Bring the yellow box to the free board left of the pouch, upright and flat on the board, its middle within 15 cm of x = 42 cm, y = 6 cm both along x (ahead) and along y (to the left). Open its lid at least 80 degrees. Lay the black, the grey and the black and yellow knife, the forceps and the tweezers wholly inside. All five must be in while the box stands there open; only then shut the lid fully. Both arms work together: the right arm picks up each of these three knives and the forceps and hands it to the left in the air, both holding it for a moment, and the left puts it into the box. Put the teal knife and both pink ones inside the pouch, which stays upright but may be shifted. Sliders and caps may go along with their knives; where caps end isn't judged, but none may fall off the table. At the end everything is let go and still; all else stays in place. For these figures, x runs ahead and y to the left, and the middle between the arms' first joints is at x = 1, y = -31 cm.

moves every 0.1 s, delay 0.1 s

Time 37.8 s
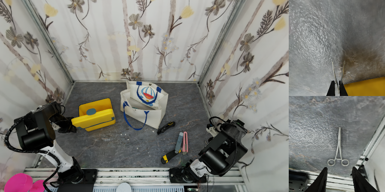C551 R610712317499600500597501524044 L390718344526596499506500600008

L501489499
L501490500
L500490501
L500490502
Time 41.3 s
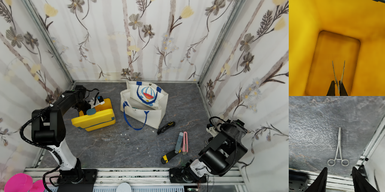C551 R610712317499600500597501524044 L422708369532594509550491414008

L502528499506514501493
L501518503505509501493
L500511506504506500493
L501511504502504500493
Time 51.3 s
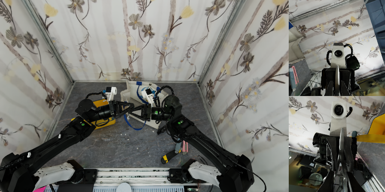C551 R486634331400502507504593537020 L490633339596489525498406465014

L499499502
L499499502
L499500502
L499500502
L499500502
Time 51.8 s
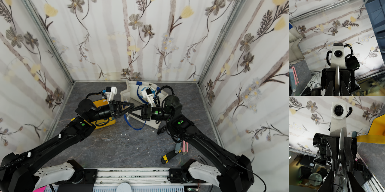C551 R486634331400501507504593537020 L490632339596488525498407465014

hold
hold
hold
hold
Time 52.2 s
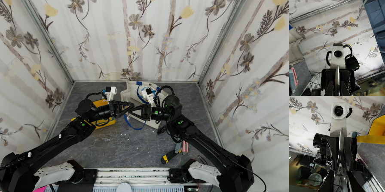C551 R486634331400501507504593538020 L490632339596487525497407464014

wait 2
R500501499499499500530
R500502499499499500530
R500502499500499500524
L501504495498503501490
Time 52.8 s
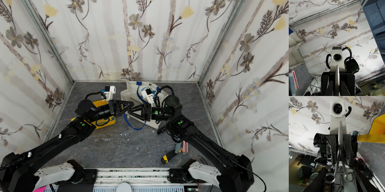C551 R486634331400501506503593536048 L490632340595486529498407462014

L502504495498504501490
L502504495498504501490
R511508500498500497500 L502503495498504501490
R523516498495500494500 L502503495498503501490
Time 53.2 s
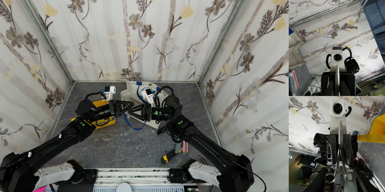C551 R486634331400501506503593536048 L490632340595486528498407462014

R536532497489507485500 L500516499503502513490
R543543496485515476500 L498529503508501526490
R548556490483518469500 L489525520516500534490
R553568490481521464500 L480512535523498536490
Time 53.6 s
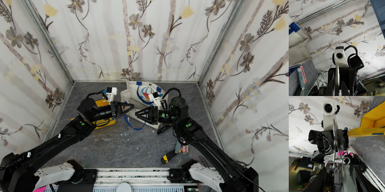C551 R497643329402517514520595526048 L490637342596502527513410458014

R561576489480522459500 L471511554527498536490
R566579487480522456500 L468520562527499536490
R570577484480520455500 L461535561523501536490
R573573483480519454500 L456543556521503536490
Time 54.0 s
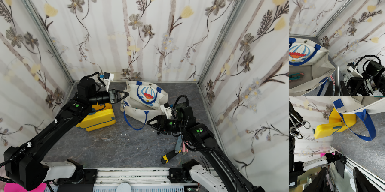C551 R514664327421554527556583500048 L479639365589525538544434439014

R575569484480517453500 L448549538517505535490
R576564484481515453500 L443551526515507534490
R577562485480513453500 L441556511512509533490
R578561485478512454500 L442559505509511533490
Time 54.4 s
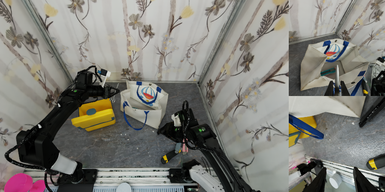C551 R532681324450582527580556479048 L463653377579545541560457432014

R573559483477509458500 L447563499507513532490
R567553481478507462500 L450565495505514532490
R550539482482504472500 L450569491504517532490
R536527483485503480500 L449576487501518532490
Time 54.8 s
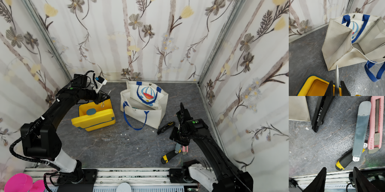C551 R551701322489599508591514460048 L445674379564567538562484423014

R523514487490502487500 L450582485498520531490
R516507489493501491500 L451583483496520530490
R512502491495500493500 L459574483495519527490
R511501491496500494500 L464566482494517523490
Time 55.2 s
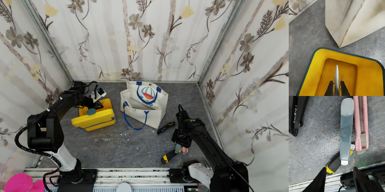C551 R555704321495600504591506459048 L432696377550582528553497415014

R510501491496500495500 L473556485495516519490
R510501491495500495500 L478552487495514517490
R508501491495500496500 L487544488494511512490
R506501492496500497500 L494538488493509509490
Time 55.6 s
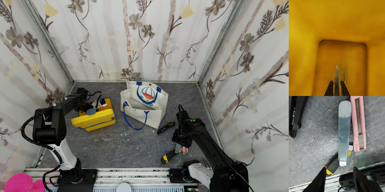C551 R556704321498600503591503459048 L424714373537591517540501409014

R503500494497500498500 L498524490494506505490
R502500497 L499513491495503503490
L501506492496502502490
L502504491496502501490
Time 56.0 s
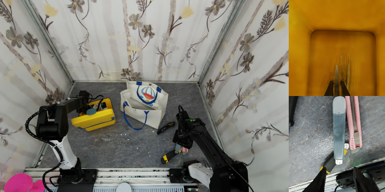C551 R557705319500600500591500459048 L422721372533594514537501407014

L502504491496502500516
L502504490496502500516
L502503491496502500513
L502503492496501500500
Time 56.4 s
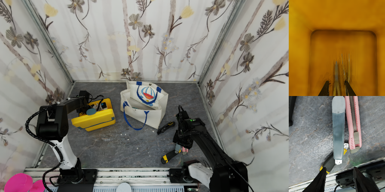C551 R557705319500600499591499459048 L422721372532594514536501407028

L502503493497500500500
L500502495
L500501497
L500501498
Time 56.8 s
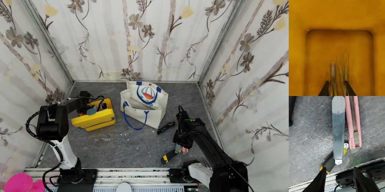C551 R557705319500600499591499459048 L423721371532594512535500406028

L499501498
L499501498
hold
hold
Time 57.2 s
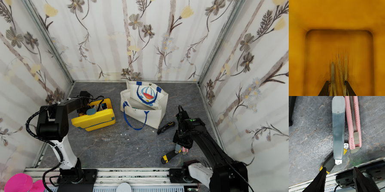C551 R557705319500600499591499459048 L423722371532594511535499406028

hold
hold
R499507508503501501500 L502490492496499499500
R498514515506501502500 L504480486493497498500
R498526513505501502500 L508462485489488491500
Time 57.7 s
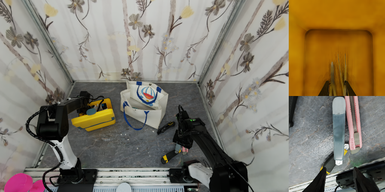C551 R557705320500600501591500458048 L423722370532594509535497406028

R499535507503500501500 L512444493490480486500
R499533501501500501500 L520418507493470479500
R499527500501500501500 L527402513493464475500
R499520500501500501500 L531394517493461472500
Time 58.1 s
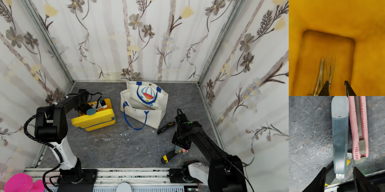C551 R558714321500600501591501458048 L426710366541591503550481415028

R499517499 L534394518491462470500
R499513497499500501500 L537395515491464469500
R499511495498500501500 L539396513492466468500
R499508495 L542395505495470468500
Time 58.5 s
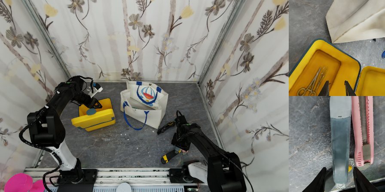C551 R558719321500600502590501457048 L435680373559579517572458444028

R499507495 L546392499499473469500
R500505495499500500460 L550391489503477468509
R500505495499500500460 L551389483507480467509
R500505495498500500471 L553396471510485462513
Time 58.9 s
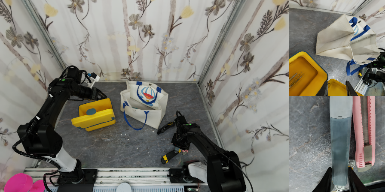C551 R558719321500600502590501457028 L447657370570565529571440464035

R500505495498500500473 L553405461510490459509
R499495489496500501473 L548425454509496457513
R498485484494500502473 L543434454511501457509
R487471486500500509490 L535446455511504459513
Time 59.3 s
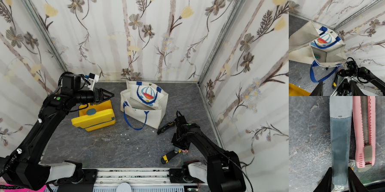C551 R558719320500600501590501457027 L463640355584539539551419470052

R476457492508500516490 L530449455512507460509
R457443502519498526490 L524451455513508461513
R444435505524496531490 L520454453513509462508
R433430503525492536490 L516466458511508471507
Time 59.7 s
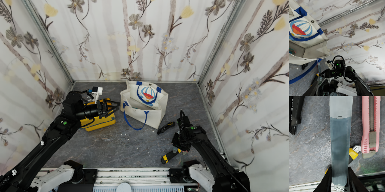C551 R551708318484598512590519460027 L473641341593511534521406472068

R429426504525490538490 L512477464509507478500
R428420505526488540490 L505474478510503484500
R428413508528486542490 L499470488511501488500
R428405509529485545490 L496464495512499490500
